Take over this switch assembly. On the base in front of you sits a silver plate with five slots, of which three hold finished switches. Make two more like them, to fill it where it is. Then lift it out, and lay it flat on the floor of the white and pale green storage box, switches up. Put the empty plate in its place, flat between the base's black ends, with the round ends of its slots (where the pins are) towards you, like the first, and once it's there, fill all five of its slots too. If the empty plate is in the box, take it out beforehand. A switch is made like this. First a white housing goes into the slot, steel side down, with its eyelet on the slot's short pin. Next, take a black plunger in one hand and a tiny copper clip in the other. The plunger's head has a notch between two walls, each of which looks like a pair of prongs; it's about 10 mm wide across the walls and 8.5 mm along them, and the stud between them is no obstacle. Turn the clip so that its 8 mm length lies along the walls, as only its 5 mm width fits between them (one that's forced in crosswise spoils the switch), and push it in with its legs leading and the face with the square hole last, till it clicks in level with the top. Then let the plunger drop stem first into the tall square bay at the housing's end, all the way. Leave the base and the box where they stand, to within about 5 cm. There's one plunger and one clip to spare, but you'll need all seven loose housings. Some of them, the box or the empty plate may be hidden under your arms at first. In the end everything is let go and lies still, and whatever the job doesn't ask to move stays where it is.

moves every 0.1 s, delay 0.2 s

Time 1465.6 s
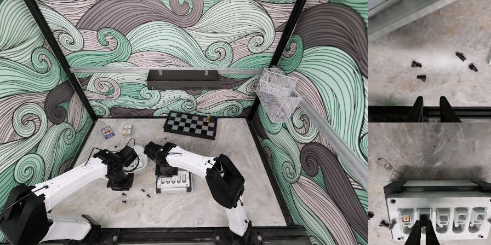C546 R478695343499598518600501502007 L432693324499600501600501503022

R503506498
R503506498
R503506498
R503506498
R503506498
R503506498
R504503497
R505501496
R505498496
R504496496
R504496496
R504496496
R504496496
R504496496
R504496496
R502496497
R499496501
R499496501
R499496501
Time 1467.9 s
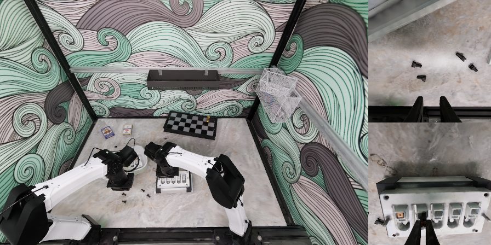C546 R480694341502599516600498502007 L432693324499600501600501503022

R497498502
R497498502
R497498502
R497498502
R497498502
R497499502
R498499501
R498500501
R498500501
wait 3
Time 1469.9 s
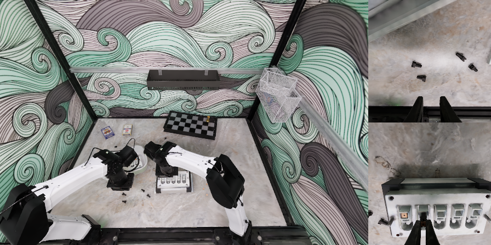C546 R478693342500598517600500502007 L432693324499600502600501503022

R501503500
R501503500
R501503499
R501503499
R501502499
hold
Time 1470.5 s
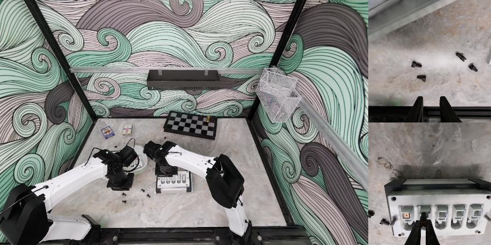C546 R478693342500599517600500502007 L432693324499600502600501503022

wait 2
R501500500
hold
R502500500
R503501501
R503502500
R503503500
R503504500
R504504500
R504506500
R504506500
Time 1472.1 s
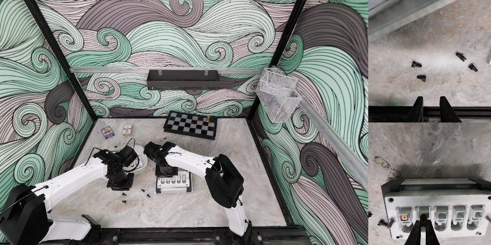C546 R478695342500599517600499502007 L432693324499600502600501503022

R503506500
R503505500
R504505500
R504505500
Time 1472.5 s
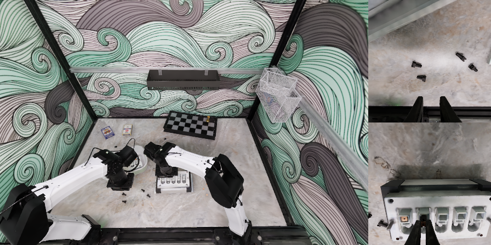C546 R478695342500599517600500502007 L432693324499600502600501503022

R504505500
R503503500
R503503499
R503503499
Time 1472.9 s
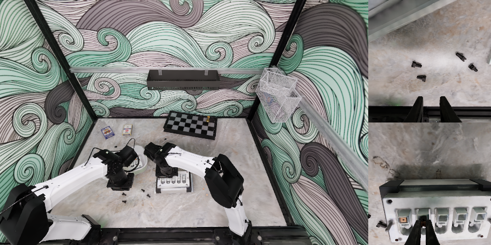C546 R478696342500599517600499502007 L432693324499600502600501503022

hold
R501498500
R500498499
R500498499
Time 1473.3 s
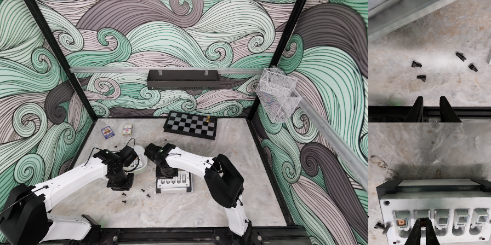C546 R479697342500599517600499502007 L432693324499600502600501502022

R500498499
R501498500
R501498500
R501498500
hold
R500498499
R500499500 L500498499501508497500
L501495498503515494500
R500500501500500500514 L500493496504522492500
R500500500500500500509 L499493494505525491500
R500500500500500500506 L498497492505527491500
R498500501 L498499492505528491500
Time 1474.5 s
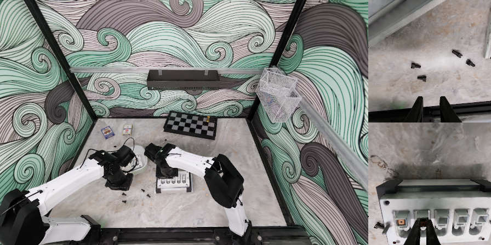C546 R479697342501599516600499503017 L432691324504600506599497488022

R498500501 L498502492506528491500
R498500501 L499503494506529491500
R498494501 L500505494507529490500
R498488500 L502506495507530490500
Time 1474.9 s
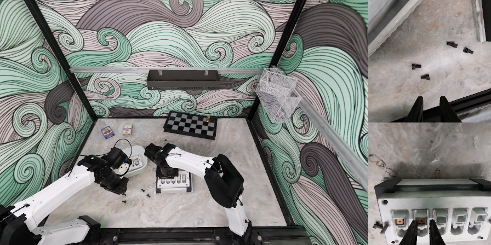C546 R479697342501599516600499503015 L430691321513599509593491464022

R507480497501495502500 L503507496507530490500
R516473495502491504500 L504507497508531490500
R528473490502487504500 L505507498507528490500
R537478488502485504500 L505506498507527491500
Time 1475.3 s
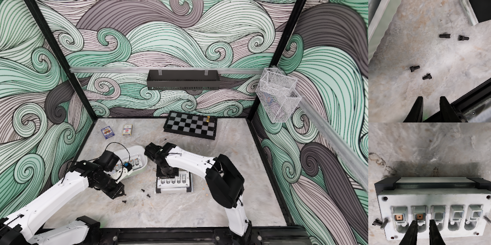C546 R481693340500599516600499506015 L428693318522597509580487441022

R535486488501485502500 L506505498507524491500
R533494488501484502500 L506505498507523491500
R532498488502483503500 L506505498507522491500
R531500489502484503500 L506504499506520491500
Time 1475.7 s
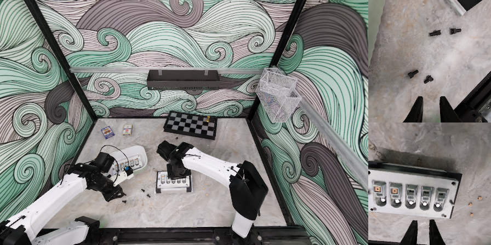C546 R494687336497598517598500519015 L428695318529595508565486425022

R531501491503483504500 L506505499506521492500
R529504493504482504500 L505506498506521492500
R528508492504483504500 L505507497505520492500
R527513493504483503500 L504508497504520492500
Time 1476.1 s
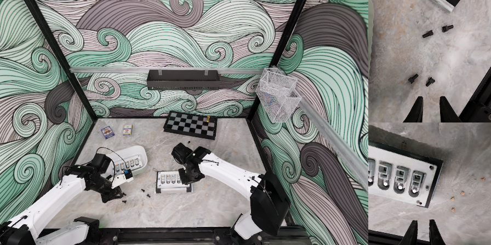C546 R509688331494598517594500535015 L427696317536593507548488413022

R525517494504483503500 L505508497505520492500
R524521495504483503500 L505508497505520492500
R520526495504482503500 L505507497505520492500
R515530496503482503500 L505507497504520492500
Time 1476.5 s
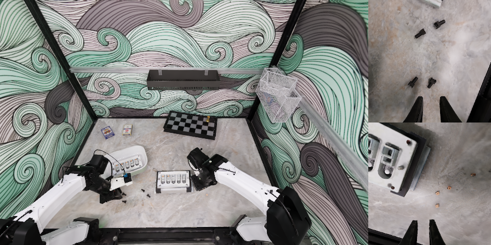C546 R521694327492598517588499547015 L427699316540592504532490406022

R512533497503482502500 L506507497504520492500
R504524501503486503500 L506505496503515493500
R498521505504487504500 L507505496504516492500
R493519508505488505500 L506505496504517491500
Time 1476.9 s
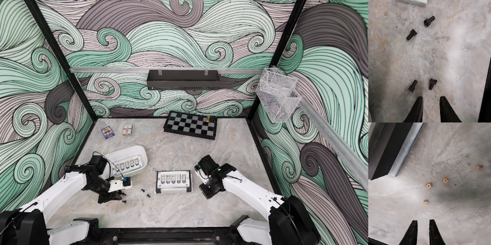C546 R528704323492599514582498558015 L426701316543590501518492402022

R494522507504490505500 L506506496503517491500
R494516506503493504500 L506507496504520490500
R493508507503496505500 L507508496505524489500
R492502508503498505500 L507510496504519490500
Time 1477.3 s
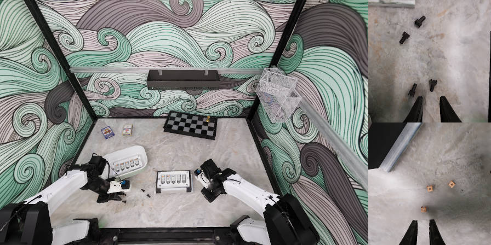C546 R529710323490598515576498565015 L426702316546589497503495400022

R494502505502499504500 L507510496503514491500
R495503503501499503500 L507509497503508492500
R496503502500500503500 L507509496501505493500
R496502501 L507509496501504494500
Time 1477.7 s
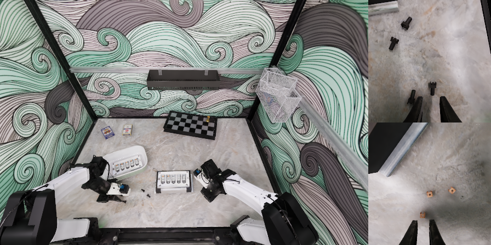C546 R527710324487598517574498567015 L426706315549587492486499401022

R497502501 L506508497500503494500
R498501500 L506507497500502495500
L506505497499501495500
L506502496499501495500
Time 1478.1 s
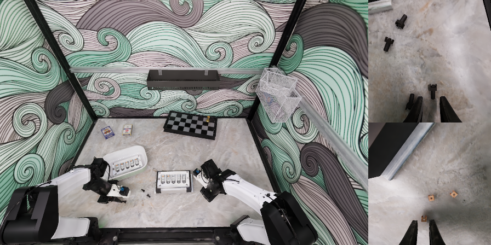C546 R526710325485597517574499567015 L426709315549587492483500401022

L506501495498501495500
L506500494498500495500
L506500494498500495500
L506500494498500495500
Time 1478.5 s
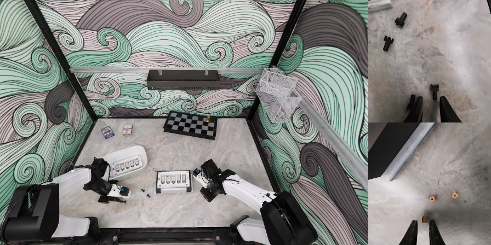C546 R526710325485597517574500567015 L426709316549587492483501402022

L505500495498500496500
L504499497499500497500
L502499498
hold
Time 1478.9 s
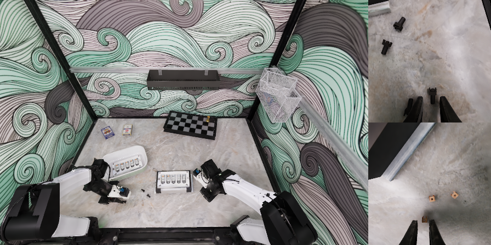C546 R526710325485597517574500567015 L427709315552585491483500402022

hold
hold
hold
R501503500500501500500 L499503499
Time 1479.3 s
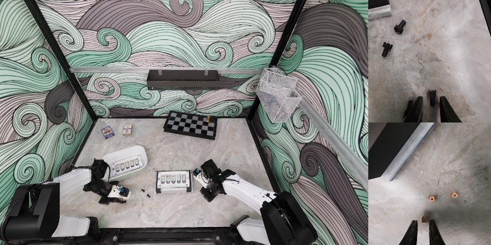C546 R526710325485597517574500567015 L427709314553584491483500402022

R501505500500503501500 L499506499
R501505500500503501500 L499506500
R500505502500504501500 L498507502
R500505504500505502500 L498508503
R500505504501504502500 L498507503
R500503504501503502500 L499505503
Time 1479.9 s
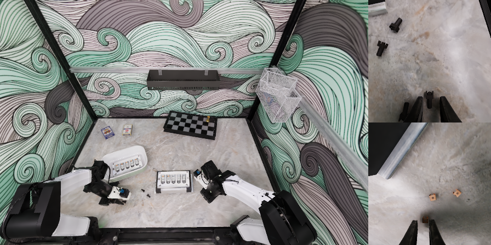C546 R527712324486598516577501564015 L427711314554584490483499401022

R498500504 L499503504
R498499504 L499502503
R498499504 L499502502
R498499503 L499502502
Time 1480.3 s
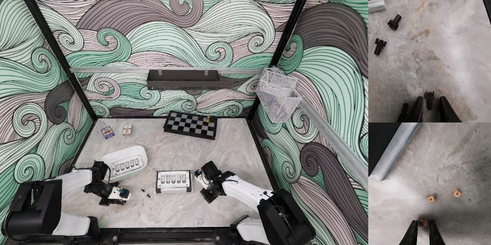C546 R527713324486598516578501563015 L427712314554584491483500402022

R499499503
R499500502
hold
hold
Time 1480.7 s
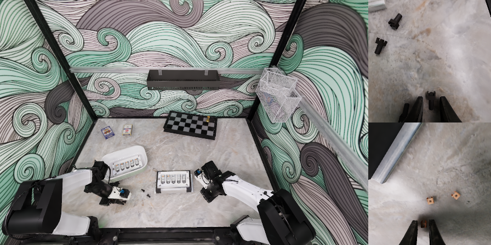C546 R527713325485597517578501562015 L427712314554584491483501402022

hold
hold
R500500499500500499485 L499500499500500500478
R500500499500500499485 L499500499500500500478
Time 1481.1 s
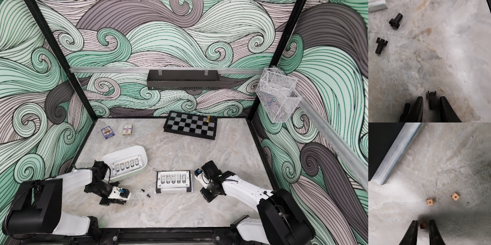C546 R527713325484597517578502562015 L427712314554584491483501402022

R500500499500500499495 L500500499500500500493
R501500500500500499495 L500500499500500500493
R501500500500500499495 L500500499500500500493
hold
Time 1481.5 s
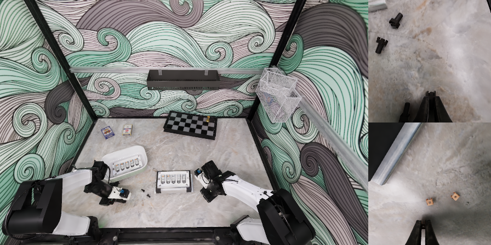C546 R527713324485598516579502562006 L427712314554584491483501401008

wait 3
R503497490495500499495 L500495499
R505494479490499499495 L500491499
R499478485487504503495 L503475501497498496493
R492462494486509507495 L507460504494496492493
R480447510487514512495 L519447514491494486493
R476443516486518513495 L532440519489492481493
R477454513484517512495 L539448519487492480493
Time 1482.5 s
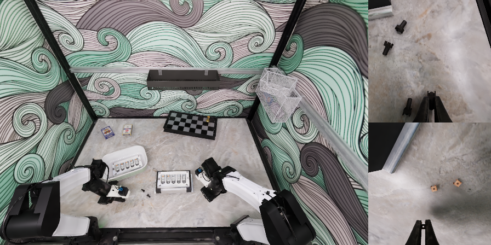C546 R525703325483598509582510556006 L428704317557582491485499401008

R480463508484516511495 L542459517485492481493
R481469507484515510495 L542466517484492482493
R480470510485515510495 L542470521486491483493
R477470515487514511495 L543472525487491483493
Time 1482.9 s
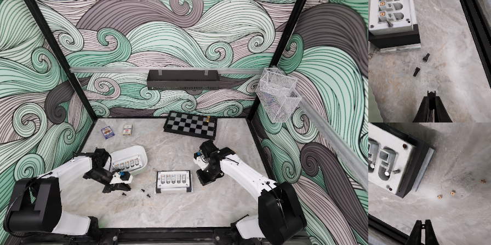C546 R518690332474597501588523541006 L438692323570570487490492401008

R477470517488514511495 L543473528489491483493
R475472518488514511495 L544476532490491483493
R474474520488514511495 L545476534491490483493
R474475520487514511495 L545477535491491483493
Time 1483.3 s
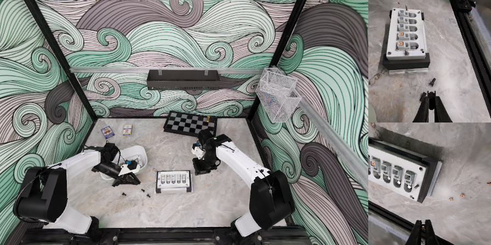C546 R510680341465594495591535524006 L450686331581557485496480402008

R473477522488514512495 L545478537492491482493
R471478523488514512495 L546478538492491482493
R471479524489514512495 L546478538493492482493
R471483524489514510495 L546477538494493482493
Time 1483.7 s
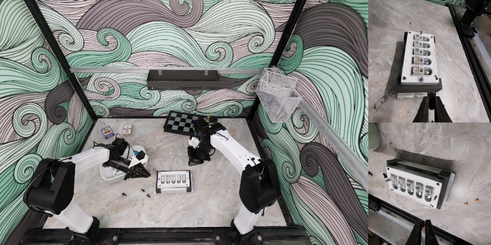C546 R502675348458590492590543510006 L461684338588546487501472404008

R473488521490513509495 L544477537495493482493
R476491518490512507495 L539477534496494483493
R479493514492510506495 L533478528497496485493
R483493509494507505495 L524482521498497488493
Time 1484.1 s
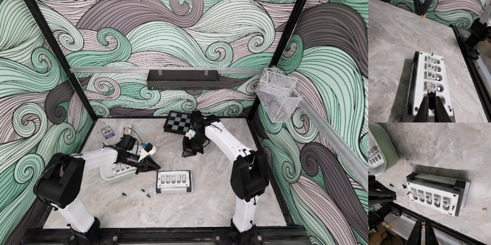C546 R495672357451587491587549493006 L472682347594534491504464407008

R483495504495505506495 L521484516499498490493
R482497502495504506495 L519485513499499491493
R481499502496504506495 L518486511500500492493
R481499503496503506495 L516488509500500493493
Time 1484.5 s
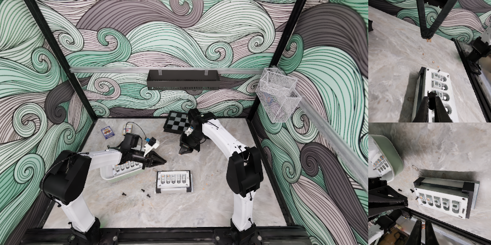C546 R492672359449585490585549483006 L477679352596526495506460409008

R482498504498503507495 L514488508501501493493
R483499505498503507495 L514488508501501494493
R483499504498502506495 L514490508501501494493
R484500503498501506495 L513489507502501494493
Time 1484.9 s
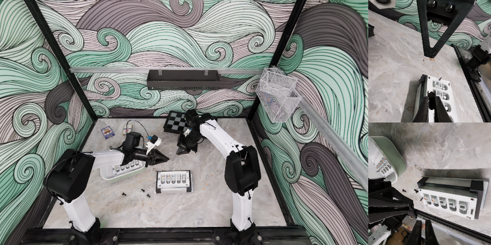C546 R489673360446584490583551477006 L480678355597522496506457410008

R487500501498500505495 L511489506503501495493
R490498501499500504495 L509489505504501495493
R492497500500499504495 L507491503504501496493
R492497500500499504495 L507493503504502497493
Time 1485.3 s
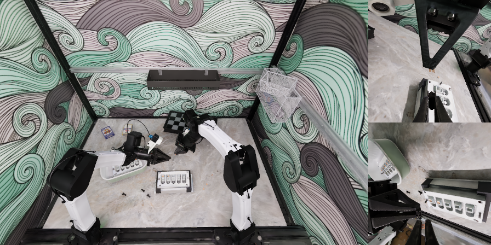C546 R487673361444582489582552474006 L481677356598520496506455411008

R492497500500498504495 L506494501504502497493
R493498499500498503495 L506495501503502497493
R494498499500498503495 L505494502503502498493
R495499500 L503495502503501498493
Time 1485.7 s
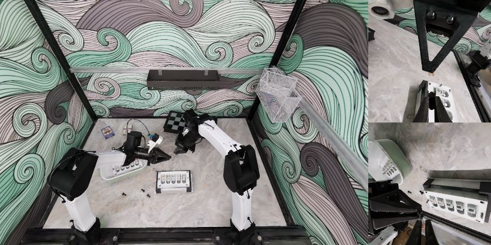C546 R486673361443581489581553474006 L482676356598519496504456410008

R497499501 L502495503
L502495503
L501497502
L501498501
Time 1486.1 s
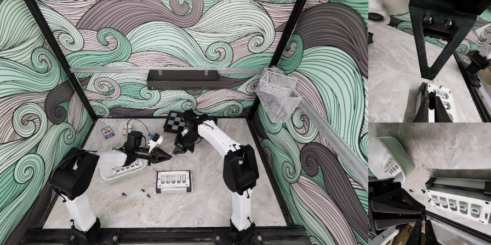C546 R485673360442580488580554474006 L483675356598517495503458409008

hold
hold
hold
hold
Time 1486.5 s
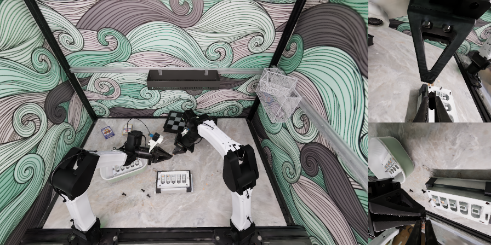C546 R485673361442580488580555475006 L483675356598517495503459409008

hold
R500501499
R498502499
R497502498
R497504497
R498505497
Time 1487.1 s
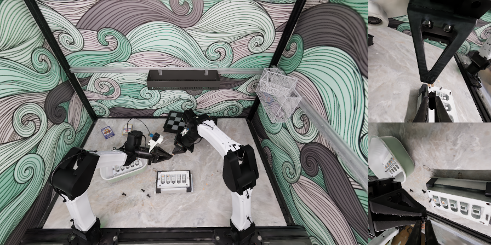C546 R484673360441580489580555476005 L483675356598517495503459409008

R499506497
R498506497
R497506497
R497504497
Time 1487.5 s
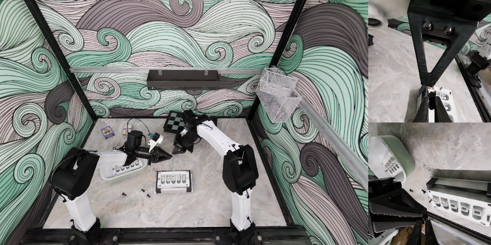C546 R484673360442580488580555476005 L483675356598517495503459409008

R497504497
R497504497
R498503497
R497503498
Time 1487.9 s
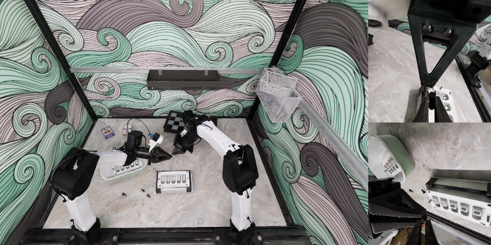C546 R484674360442580488580555476005 L483675356598517495503458409008

hold
hold
hold
R500499499
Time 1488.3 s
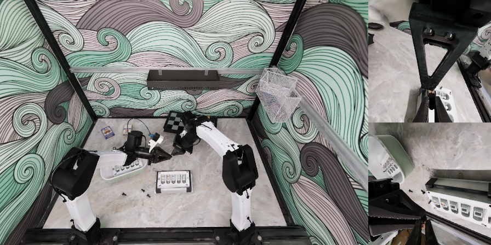C546 R483675360442580488580554475005 L483676357598518496504458409008

R500497499
R501497500
R501497500
R501497500
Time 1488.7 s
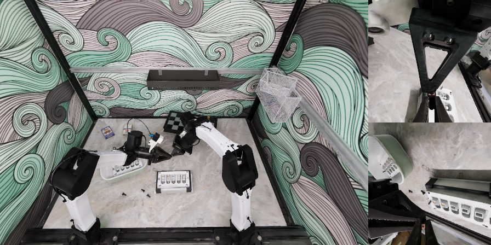C546 R483675360442581488580554475005 L483675357598518496504458409008

R501497500
R501498500
R501498500
hold
hold
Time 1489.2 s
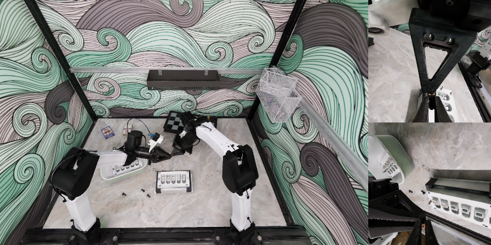C546 R483675359442581488580554475005 L483675356598517495503459409008

R501498500
R502498500
R502498500
R502498500
R502498500
R501498500
R501498501
R501498501
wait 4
L499502501
L499502501
L499502501
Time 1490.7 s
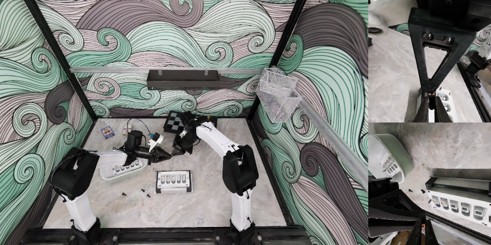C546 R483674359442581488580554476005 L483675356598517495502459409008

R499500501 L499502501
R499501501 L499502501
R499501501500500500514 L499502501
R499501501500501500512 L499502501
R499501501500501500509 L499502501
R500503501
R501504501
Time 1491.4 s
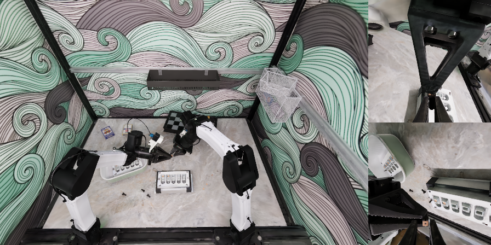C546 R483674359442580488580555476016 L483675356598518495503458409008

R501503500
R501503500
R501504499
R501504499
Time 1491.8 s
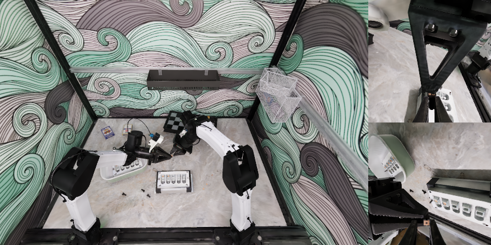C546 R483674360441580489580555476016 L483675356598518496503458409008

R501504499
R501503499
R501503499
R501502499
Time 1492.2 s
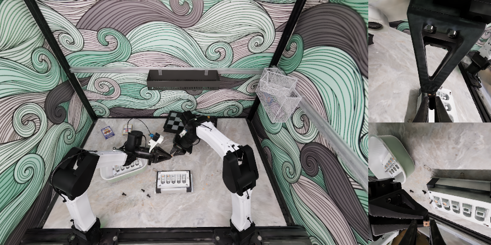C546 R483674360441580489580555475016 L483675356598518496503458409008

R501502499
hold
hold
hold
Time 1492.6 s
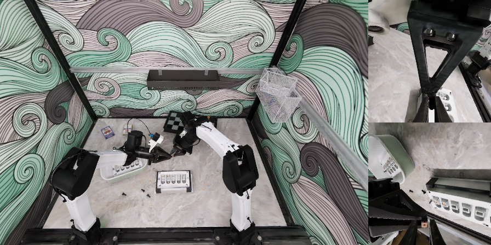C546 R483675359442580488580554475016 L483675357598517496503459409008

R501500499
R501500498
R500500497
R498500498
R498499500
R498499500
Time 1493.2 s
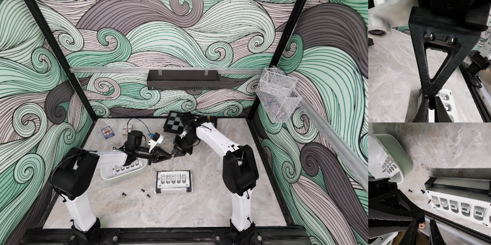C546 R483675359442581488580554474016 L483675357598517496503459409008

R498498500
R499499499
R499498499
R499498499
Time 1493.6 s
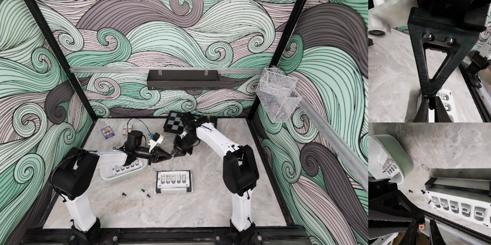C546 R483675359442581488580554474016 L483675356598517495503459409008

R498498499
hold
hold
hold
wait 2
